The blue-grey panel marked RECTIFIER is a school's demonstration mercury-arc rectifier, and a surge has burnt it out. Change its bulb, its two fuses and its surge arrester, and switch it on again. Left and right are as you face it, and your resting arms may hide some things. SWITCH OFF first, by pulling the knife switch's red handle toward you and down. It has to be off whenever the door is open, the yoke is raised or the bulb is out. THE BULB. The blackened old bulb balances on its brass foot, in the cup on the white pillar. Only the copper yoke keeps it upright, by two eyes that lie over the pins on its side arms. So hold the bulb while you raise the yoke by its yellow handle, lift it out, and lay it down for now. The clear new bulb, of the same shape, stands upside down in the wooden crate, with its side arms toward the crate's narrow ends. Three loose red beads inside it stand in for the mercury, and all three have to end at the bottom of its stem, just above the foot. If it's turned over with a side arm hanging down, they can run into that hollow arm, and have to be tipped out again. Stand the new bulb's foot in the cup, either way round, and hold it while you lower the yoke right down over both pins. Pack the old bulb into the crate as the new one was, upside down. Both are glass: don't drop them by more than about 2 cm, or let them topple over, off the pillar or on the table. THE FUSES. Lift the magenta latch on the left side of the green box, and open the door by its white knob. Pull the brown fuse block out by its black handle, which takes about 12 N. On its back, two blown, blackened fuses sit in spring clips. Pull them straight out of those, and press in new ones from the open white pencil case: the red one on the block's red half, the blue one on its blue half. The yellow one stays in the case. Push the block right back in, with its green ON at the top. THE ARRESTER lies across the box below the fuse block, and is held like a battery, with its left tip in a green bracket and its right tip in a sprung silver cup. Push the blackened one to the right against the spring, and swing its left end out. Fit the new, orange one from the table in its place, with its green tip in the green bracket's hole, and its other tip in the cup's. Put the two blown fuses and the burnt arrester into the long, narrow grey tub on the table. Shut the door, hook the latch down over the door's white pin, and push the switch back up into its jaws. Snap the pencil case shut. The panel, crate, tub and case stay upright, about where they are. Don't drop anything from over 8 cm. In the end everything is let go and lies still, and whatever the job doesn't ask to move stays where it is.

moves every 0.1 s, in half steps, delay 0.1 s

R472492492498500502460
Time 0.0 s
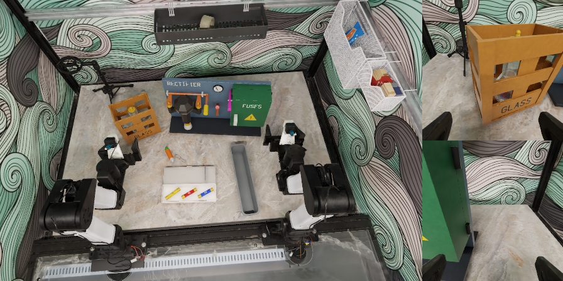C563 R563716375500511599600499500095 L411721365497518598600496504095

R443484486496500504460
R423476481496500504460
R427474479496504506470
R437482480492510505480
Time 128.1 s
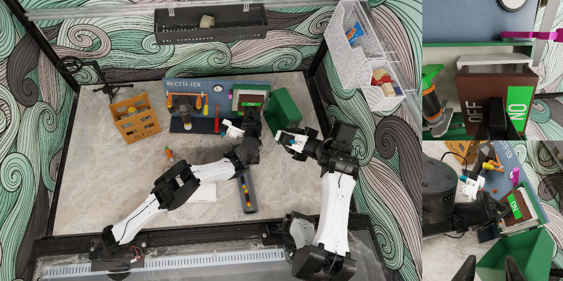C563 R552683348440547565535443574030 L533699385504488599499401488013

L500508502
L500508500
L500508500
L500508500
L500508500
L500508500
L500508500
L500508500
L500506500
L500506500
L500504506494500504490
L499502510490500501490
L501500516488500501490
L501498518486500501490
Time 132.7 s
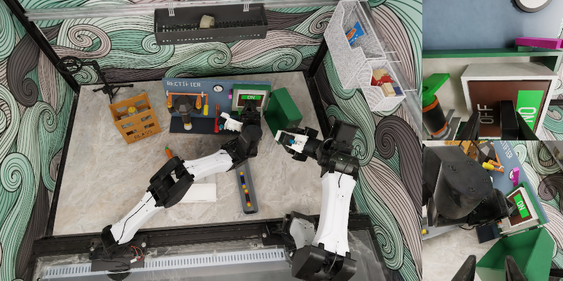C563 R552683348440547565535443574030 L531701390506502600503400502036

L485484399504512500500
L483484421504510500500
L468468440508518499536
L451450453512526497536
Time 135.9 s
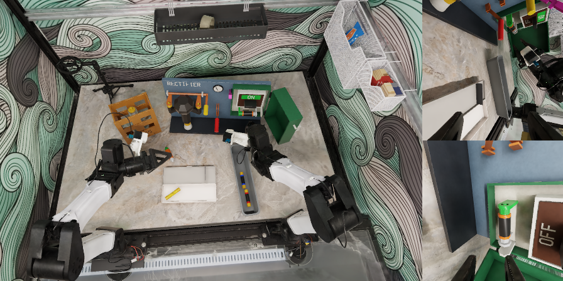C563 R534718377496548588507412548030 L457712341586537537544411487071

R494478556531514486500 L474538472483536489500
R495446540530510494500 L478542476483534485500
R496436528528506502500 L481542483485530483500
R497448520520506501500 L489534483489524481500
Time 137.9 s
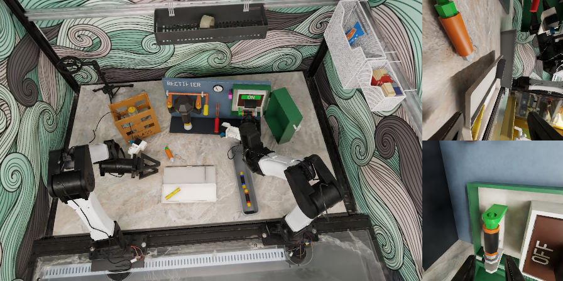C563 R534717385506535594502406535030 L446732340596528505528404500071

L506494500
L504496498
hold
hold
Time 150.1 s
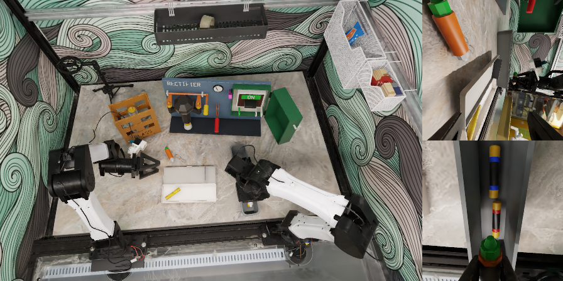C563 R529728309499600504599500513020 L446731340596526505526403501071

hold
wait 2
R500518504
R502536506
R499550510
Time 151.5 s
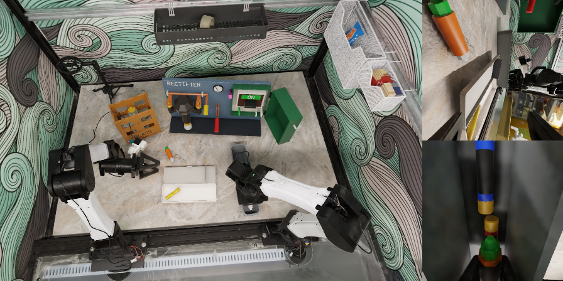C563 R531742309502600502599498513020 L446731340596526505526403501071

R491498507504500504507
R493496508504500502505
R496498506
R498498504
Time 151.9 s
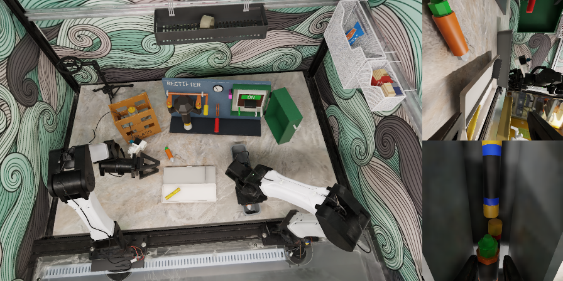C563 R530742310500600502599499514026 L446731340596526505526403501071

R498498504
hold
hold
hold
R498462502502498500500
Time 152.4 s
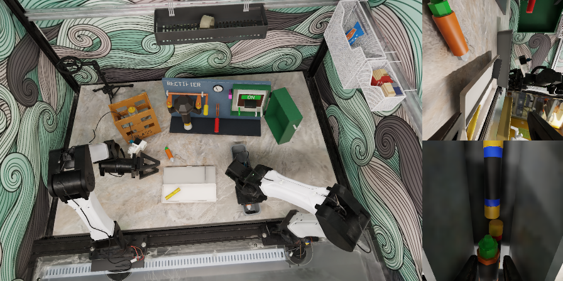C563 R530742310500600503599499514026 L446731340596526505526403501071

R496426500
R486408499502488500490
R486412493500482498490
R483442481497468492494
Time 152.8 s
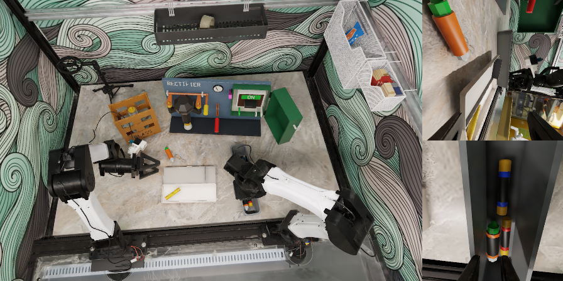C563 R526732313496600507599503515019 L446731340596526505526403501071

R479460479495458488500
R469478480495450488500
R463486484497448490500
R461494487498446494500
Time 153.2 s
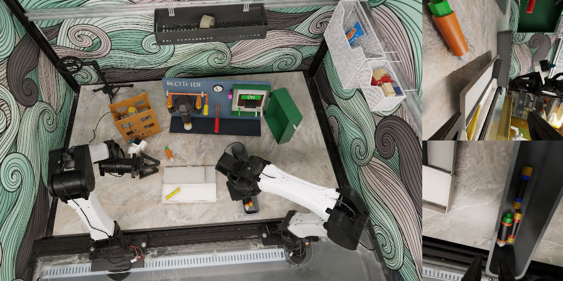C563 R521725311497600505594501534016 L446731340596526505526403501071

R457496489498444496500
R456504493498444496500
R452510495498442496500
R452516495498442498500
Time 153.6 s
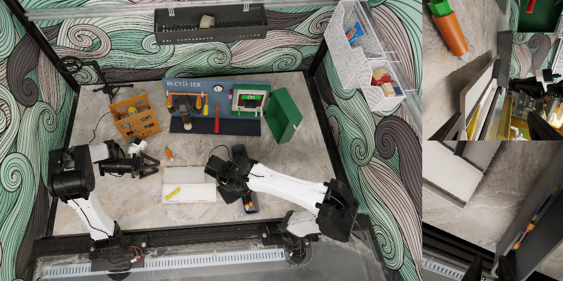C563 R514725310499600504582498557016 L446731340596526505526403501071

R450516495498440500500
R446516496498440502500
R442516496498440504500
R442518496498440504500
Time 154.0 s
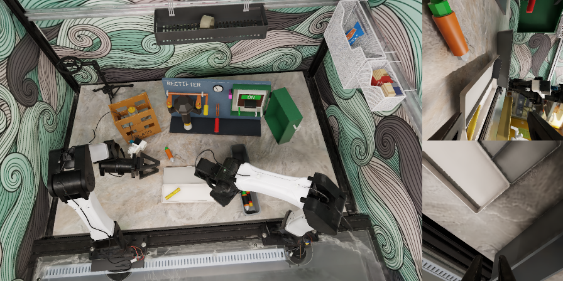C563 R508728310500600503564497577016 L446731340596526505526403501071

R442518494498440504500
R442518492498440504500
R440518492498440504500
R445518490496442504500
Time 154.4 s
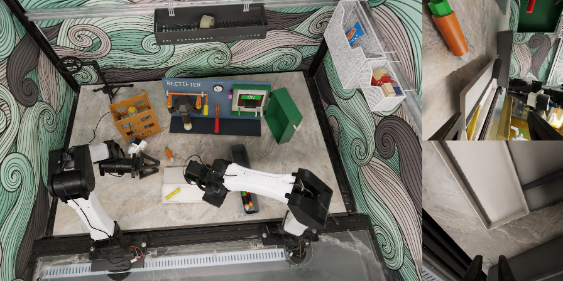C563 R500731310500600504541497591016 L446731340596526505526403501071

R449516491496448504500
R457514489496454504500
R469510488496468504500
R475508488494472502500
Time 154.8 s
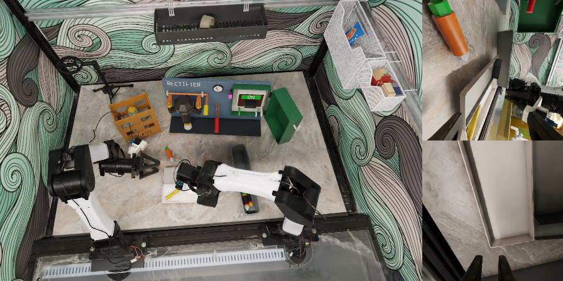C563 R494733311499600504519496598016 L446731340596526505526403501071

R475508488494476502500
R473508488494476502500
R475510484494476502500
R475510484494474502500
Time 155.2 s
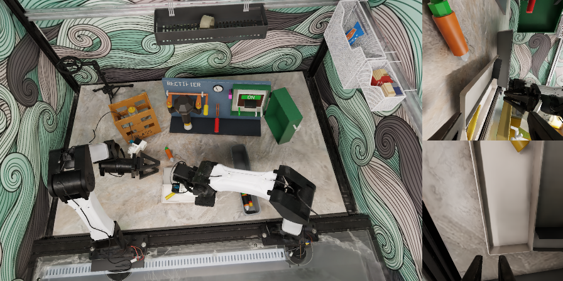C563 R491734311498600504509496600016 L446731340596526505526403501071

R477510486494478502500
R481508487492482501500
R487506487492488501500
R489504487492492501500
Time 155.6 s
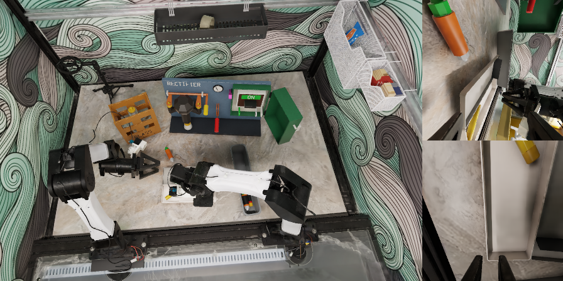C563 R489735311498600504501496600016 L446731340596526505526403501071

R491504485494494502500
R491504487494494502500
R493504486494494502500
R493504489494496502500
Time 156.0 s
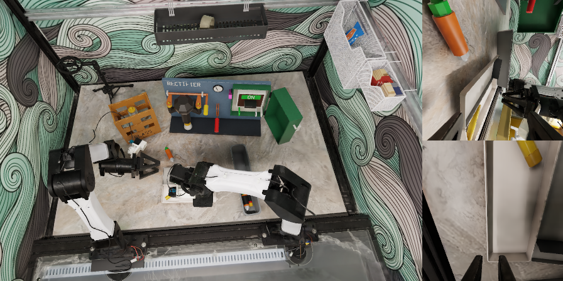C563 R489735310498600503499497600016 L446731340596526505526403501071

R495502492
R496500496
hold
hold
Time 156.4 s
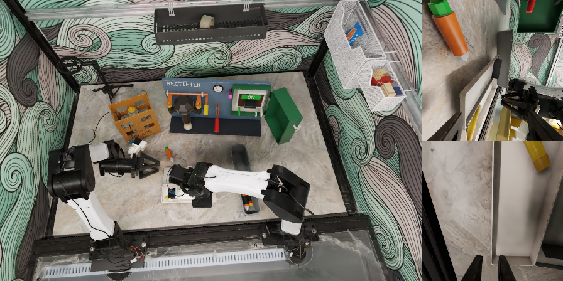C563 R488736309498600500498499600016 L446731340596526505526403501071

hold
hold
R500512502
R498524502
R498534502 L504514502
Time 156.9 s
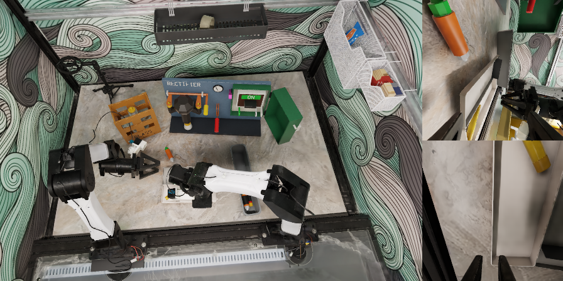C563 R487736309497600501498499600016 L446731340596526505526403501071

R502542498 L506526502
R506544496 L508538503
R506542496 L506544500
R506538498 L504532498
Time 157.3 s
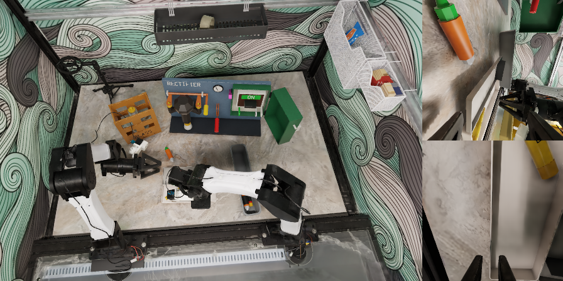C563 R486741309496600501498499600016 L447734341596526505526404500071

R508536499 L502518498
R510528499 L502508496
R510520499 L502504496
R510512499 L512504495496500500500
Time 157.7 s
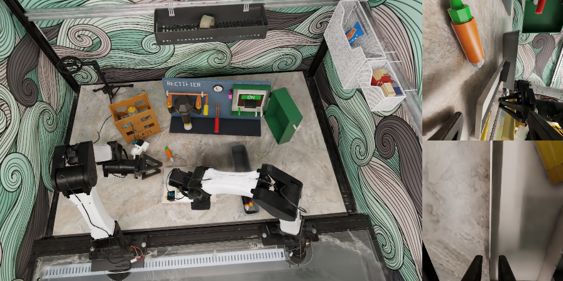C563 R486744309496600501498499600016 L447737341596526505527404500071

R512512497 L520504497
R512512497498504496484 L528502500
R514512497498504496484 L528496506502500498500
R512510497 L528496506
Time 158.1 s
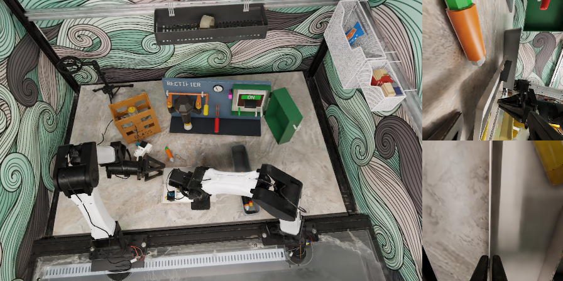C563 R486744310496600501498499600003 L450738340597526504526403502071

R512510497 L530496508
R512510497 L530498506
R512510497 L530498508
R512510497 L517482511
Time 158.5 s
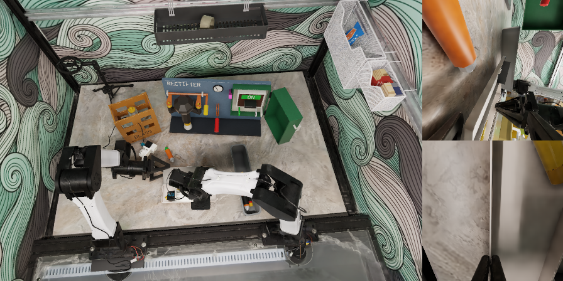C563 R486744309495600501498499600002 L455738340597525503525403501071

R512510497 L507468513
R512510497 L499454512504496504500
R512510497 L497444508506498502500
R512510497 L498442500506498502500
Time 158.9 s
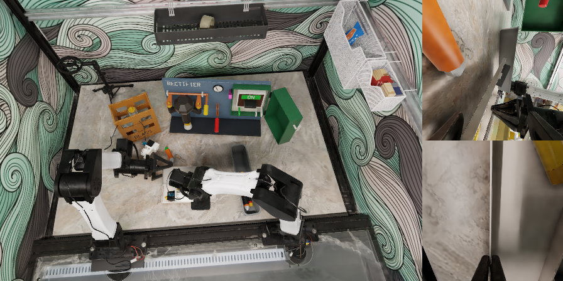C563 R486745309495600501498499600002 L457735340597525503525403503071

R512508497 L498442494
R512508497 L499444488
R512510497 L499448480
R512508497 L502456472502500506500
